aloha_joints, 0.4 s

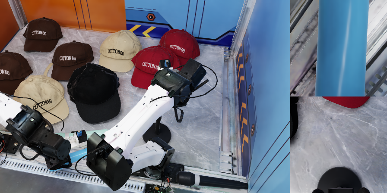R joints -31 42 54 -78 -32 -44, 161 -299 209, 56 28 -78, 36 -93 -7, 40. L joints -104 94 56 -41 -14 -50, -35 -2 44, 19 -22 -96, -79 -61 -2, 40. Camera -423 -351 881, 65 12 -75, 19 -98 0
[-1.807, 1.633, 0.970, -0.724, -0.236, -0.870, 0.45, -0.539, 0.731, 0.943, -1.368, -0.561, -0.761, 0.44]

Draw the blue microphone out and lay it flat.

[-1.805, 1.664, 0.916, -0.638, -0.222, -0.880, 0.20, -0.538, 0.738, 0.923, -1.402, -0.525, -0.744, 0.20]
